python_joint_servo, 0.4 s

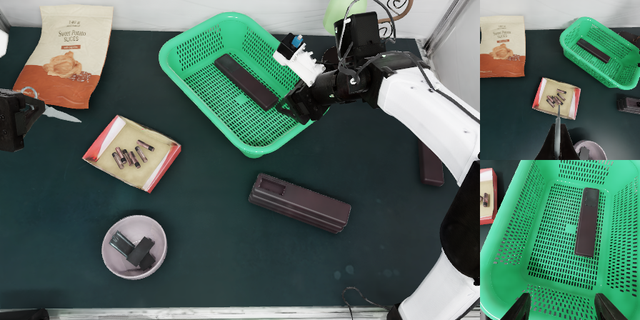R joints 13 107 85 -35 -24 -32, 443 -132 150, 40 50 -77, 79 -61 1, 63. L joints 3 63 75 -56 20 6, 296 268 303, 69 -30 -66, -25 -95 17, 4. Camera -7 6 728, 47 -5 -88, -1 -100 5
right.servo_j([0.224, 1.859, 1.488, -0.609, -0.415, -0.556])
right.gripper.move(0.063)
left.servo_j([0.059, 1.095, 1.303, -0.981, 0.355, 0.103])
left.gripper.move(0.004)

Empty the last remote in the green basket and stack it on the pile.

right.servo_j([0.259, 2.054, 1.681, -0.517, -0.334, -0.407])
left.gripper.move(0.000)
